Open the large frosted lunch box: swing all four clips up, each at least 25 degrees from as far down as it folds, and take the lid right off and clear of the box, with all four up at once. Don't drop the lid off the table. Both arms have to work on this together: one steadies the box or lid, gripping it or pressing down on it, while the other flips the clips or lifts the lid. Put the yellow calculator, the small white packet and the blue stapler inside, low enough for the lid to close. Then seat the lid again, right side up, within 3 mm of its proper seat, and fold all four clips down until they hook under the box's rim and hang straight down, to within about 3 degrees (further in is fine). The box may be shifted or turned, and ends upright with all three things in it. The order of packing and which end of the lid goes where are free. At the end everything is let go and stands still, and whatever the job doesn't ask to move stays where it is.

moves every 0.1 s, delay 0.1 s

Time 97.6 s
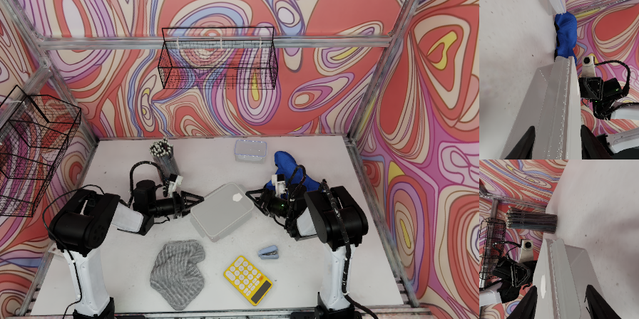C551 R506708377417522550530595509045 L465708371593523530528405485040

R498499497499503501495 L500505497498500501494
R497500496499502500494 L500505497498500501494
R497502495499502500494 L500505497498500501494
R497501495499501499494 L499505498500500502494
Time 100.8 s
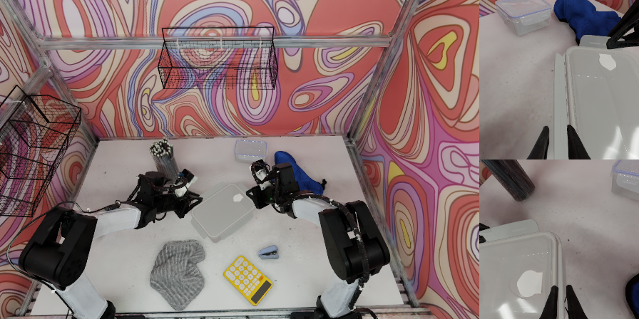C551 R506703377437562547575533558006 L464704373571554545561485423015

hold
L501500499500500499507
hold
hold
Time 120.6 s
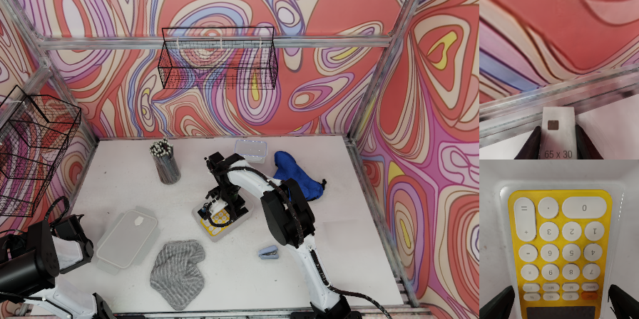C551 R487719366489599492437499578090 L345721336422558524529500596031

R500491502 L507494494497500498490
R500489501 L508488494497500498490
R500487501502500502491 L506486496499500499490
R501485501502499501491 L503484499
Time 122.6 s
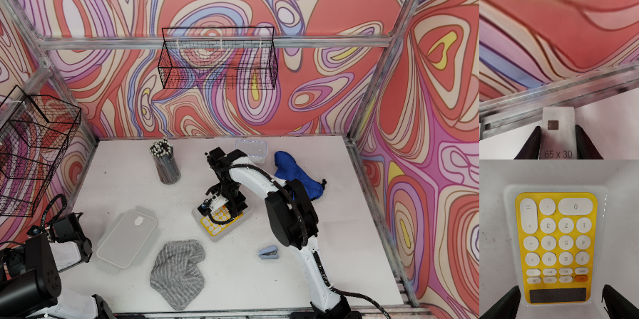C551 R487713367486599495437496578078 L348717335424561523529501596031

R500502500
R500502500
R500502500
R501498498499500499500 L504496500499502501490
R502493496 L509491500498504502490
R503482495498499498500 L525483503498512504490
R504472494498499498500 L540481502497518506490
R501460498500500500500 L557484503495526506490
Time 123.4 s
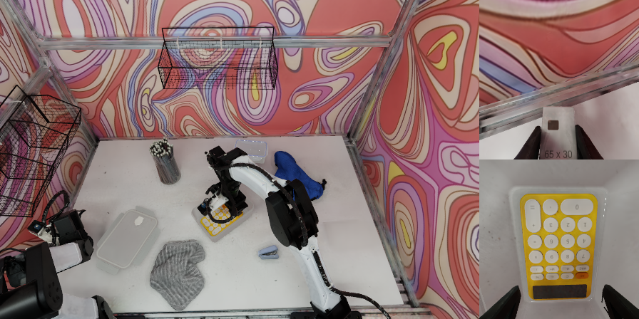C551 R487709367487599494437496578078 L353709339423554534538496592031

R500457499501501501500 L565489503493530507490
R512461487503506505500 L568492505491533507490
R524466475505511509500 L568494505491534507490
R542480457504516509493 L568496506490534507490
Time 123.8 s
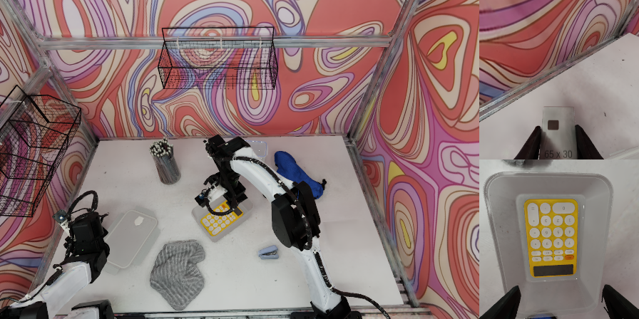C551 R490698363484599496440494579078 L376698345437546563569496572031

R546487456506519511493 L568498507490534508490
R546502456504521509491 L569500509490534508490
R545513457501522506494 L569496512491533509490
R540522462497522503495 L572490516493533508490
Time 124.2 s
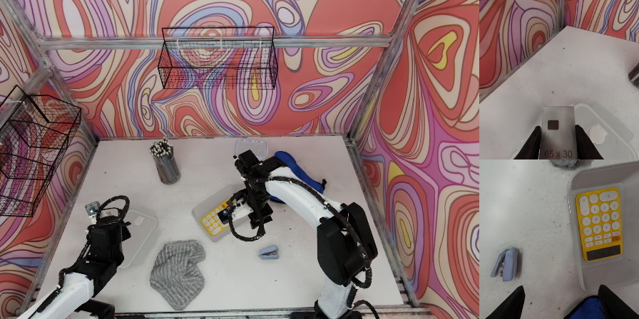C551 R509695344478598500456490589067 L400695349461545581591504542031

R537527464495521501500 L576486519494534508490
R527529474493518499500 L578490519492534508490
R520530480493515498500 L580493518490533508490
R509525490495510498500 L582496517488533509490
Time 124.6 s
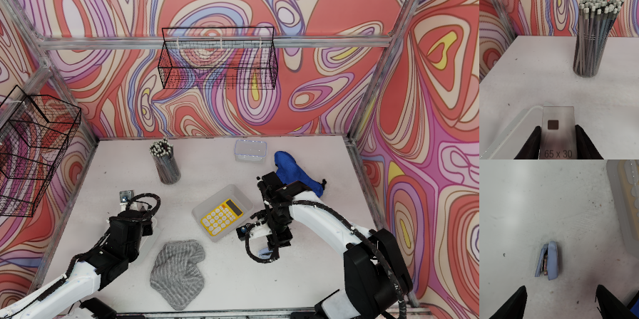C551 R520703333480598496473498596065 L424688356487546588599511509031

R504521494497506499500 L583498516487533509490
R500513499499504500500 L582502513485534510490
R499510501 L581506511483534511490
R499508501 L580511508479535511490
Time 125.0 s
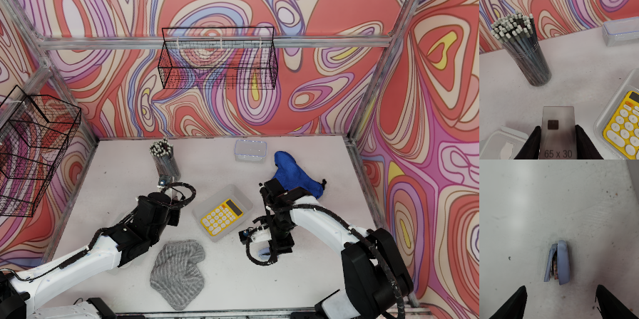C551 R521706331480598495477500597065 L451683363510554584596517478031

R500508500 L579515505476536512490
R500508499 L575520502472537511490
R500508498 L571525497469537510490
R501507498 L561531495467535508490
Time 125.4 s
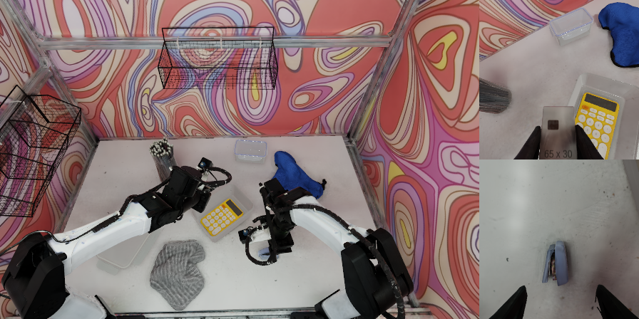C551 R521707331480598496478500598065 L476681371529569566583517446031

R501505499 L552535492467532506490
R500503500 L537541491473525504490
L526545490479518503490
L510543489484511502490
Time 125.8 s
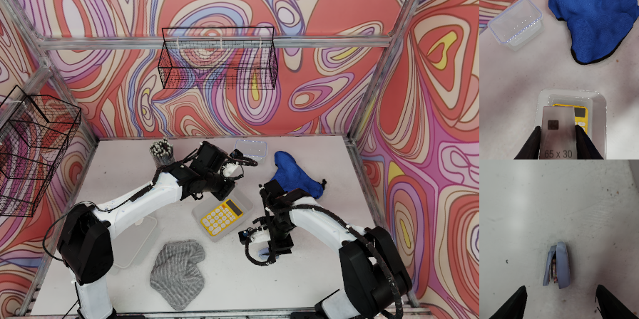C551 R521708331480598495479501598065 L492688373539582542567506426031

L504536491489507502490
L501523493492505500490
L500517494494504500490
L499517494494504500490
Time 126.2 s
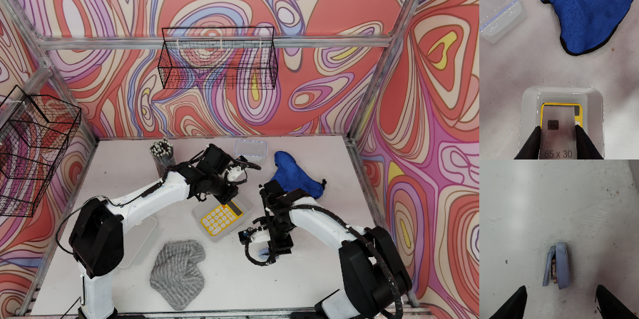C551 R521708331480598495479501598065 L493693372539584537564503424031

L499517495494503500490
L499517495494503500490
L499517495494503500490
L499516495495503501490
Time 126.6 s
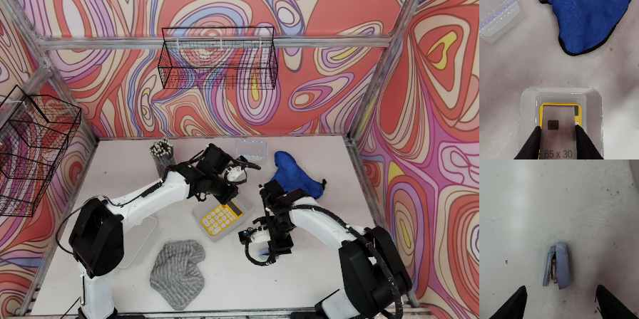C551 R521708331480598495479501598065 L493693372541584535564502423031

L499514495496502501490
L499509496497501501490
L499503498
hold
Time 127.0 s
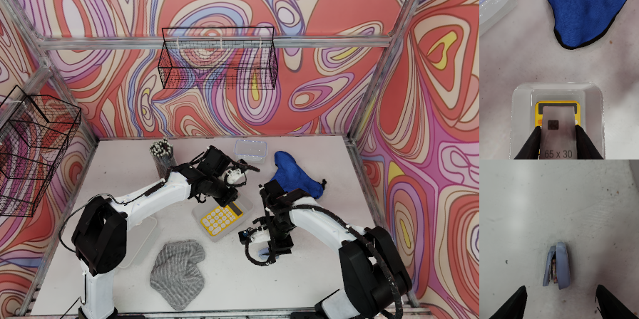C551 R521708331480598495479501598065 L493697371541586531562499422031

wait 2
R499503501501501500500 L500504501501500500490
R498506501501502501500 L502509503
R497514501502504501500 L502521504502500499490
R496519501502506501500 L503529506
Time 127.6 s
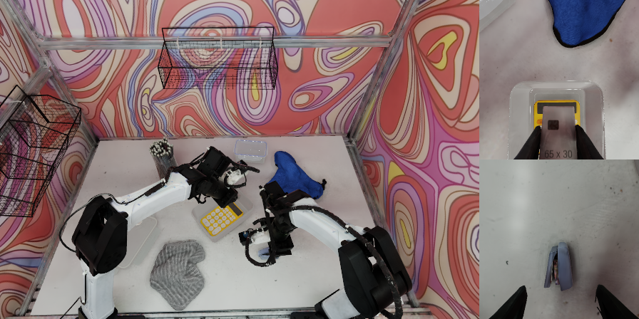C551 R521710330480598495480501598065 L492699371540586531562499422031

R495522502502505501500 L503535505
R495521504503504501500 L504534507503499498490
R493519506504502501500 L504527507503499498490
R493517505504501501500 L505520507503499498490
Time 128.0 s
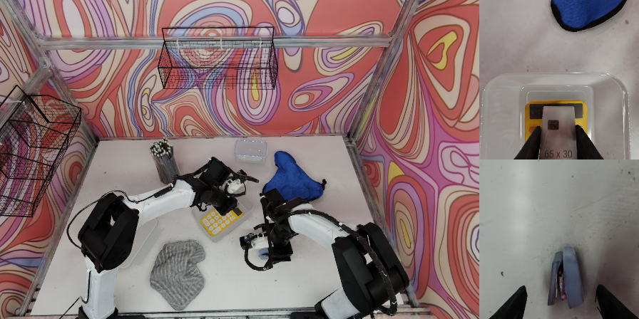C551 R522718329481598494486503599065 L491712370539587529562499422031

R494512506503500501500 L505512507504499498490
R495508505503500501500 L503508506503499498490
R495503505503499501495 L502505504
R496501504502499501495 L501505503
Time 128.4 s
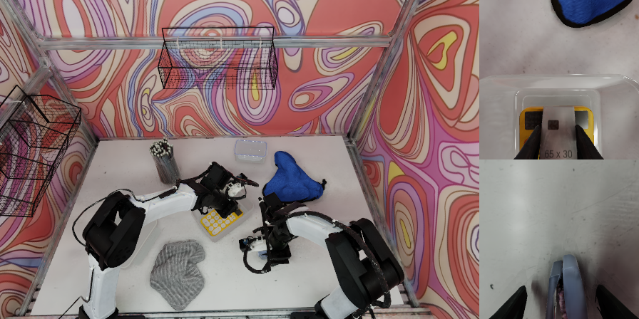C551 R521722329480598495486502599064 L492715371540586531562499422031

R496500503502499500482 L500504502501499500521
R497499502502499500484 L499503501500499500521
R497499503502499500476 L498502500500499501517
R497499503502499500484 L498500500
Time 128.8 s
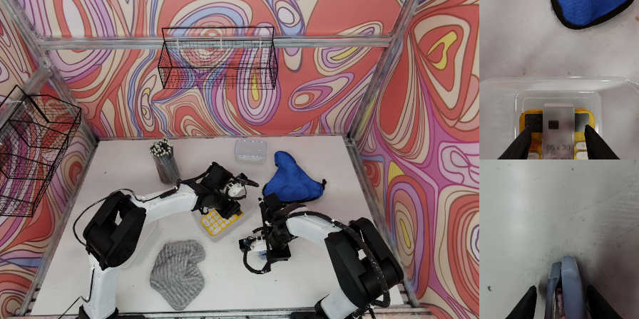C551 R521722329480598495486502599039 L493715371540586531562499422050

R497499502502499500483 L498495499
R498499502501500500485 L497490498499499501500
R499499502501500500485 L496477497
R500498501501501500485 L497464498499499502500
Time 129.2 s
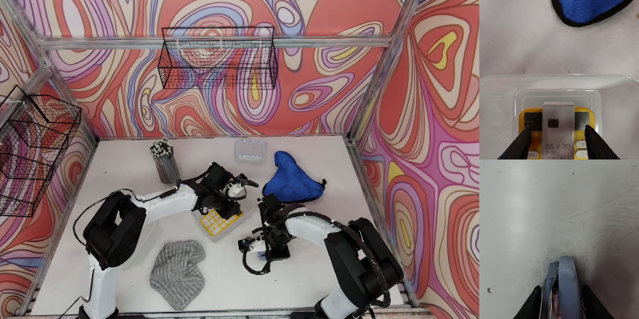C551 R521722329480598495485502599037 L492716370539587529562499422050

R501492501500503500490 L500447501
R502486500500504499490 L502432503502499498500
R497469504501508500490 L482429499503497496500
R492453509503512501490 L462432493502494495500
